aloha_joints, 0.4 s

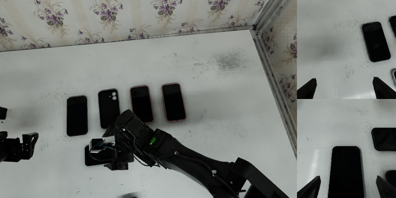R joints 44 121 74 -4 -32 -34, 294 111 50, 2 76 -65, 100 -1 3, 92. L joints 15 83 58 -32 14 21, 357 354 133, 58 -11 -81, -18 -98 0, 92. Camera 174 -15 761, 37 -5 -93, -13 -99 0
[0.265, 1.445, 1.006, -0.552, 0.250, 0.363, 0.99, 0.763, 2.104, 1.288, -0.067, -0.565, -0.587, 0.99]

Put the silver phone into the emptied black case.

[0.265, 1.445, 1.006, -0.552, 0.250, 0.363, 1.00, 0.774, 2.133, 1.268, -0.009, -0.556, -0.577, 1.00]
